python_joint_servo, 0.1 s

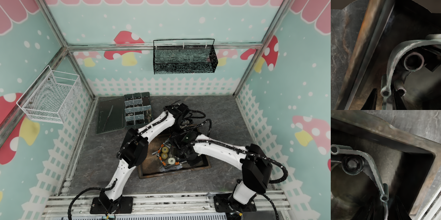R joints 52 100 74 -70 12 117, 202 -104 91, 10 -22 -97, -90 -43 1, 26. L joints -42 134 121 -69 3 17, 355 -26 81, 7 -13 -99, -85 -52 1, 20. Camera -86 55 886, 62 -2 -79, -1 -100 1
right.servo_j([0.905, 1.739, 1.285, -1.223, 0.216, 2.041])
right.gripper.move(0.026)
left.servo_j([-0.740, 2.332, 2.118, -1.212, 0.059, 0.294])
left.gripper.move(0.020)

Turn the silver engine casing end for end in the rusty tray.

right.servo_j([0.906, 1.744, 1.277, -1.212, 0.217, 2.037])
left.servo_j([-0.738, 2.316, 2.105, -1.199, 0.059, 0.286])
